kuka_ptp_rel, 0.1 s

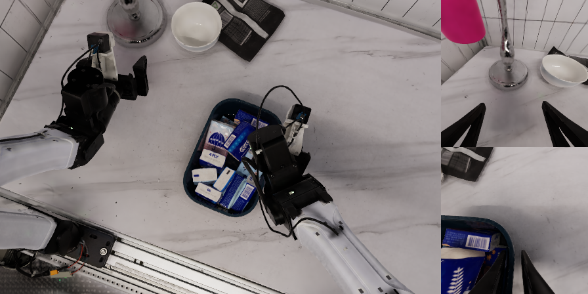R joints 43 102 57 -12 22 38, 344 -64 54, 63 8 -78, 2 -100 -8, 23. L joints -2 92 25 43 -13 -7, 400 321 83, 90 17 -40, 20 -98 3, 90. Camera 145 0 751, 20 7 -98, 34 -94 0

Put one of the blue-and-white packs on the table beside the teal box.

R: PTP_REL {A1 0.01, A2 0.00, A3 -0.01, A4 0.07, A5 -0.08, A6 -0.01}
R: GRIP(24.1)
